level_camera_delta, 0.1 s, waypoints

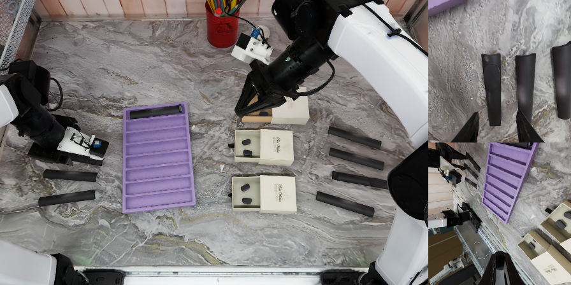R 48 492 286, -65 71 -27, 64 71 29, 11. L -341 644 259, 0 100 -2, -20 -2 -98, 43. Camera 693, -1 92 40, 100 1 0

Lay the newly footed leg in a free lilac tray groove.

R499500500500500500489 L501522504501499500501
